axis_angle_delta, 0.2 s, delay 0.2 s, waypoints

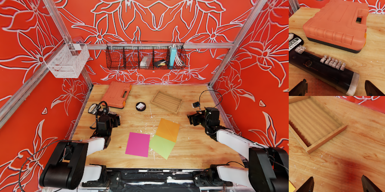R 360 -272 95, 79 14 -60, 28 -95 15, 69. L 354 302 76, 88 10 -47, 12 -99 2, 87. Camera -60 63 790, 65 0 -76, 0 -100 -1

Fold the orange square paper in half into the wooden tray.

right position: -1.0 5.0 1.0; rotation: -0.27 0.55 0.79 22.5; gripper: 5.5
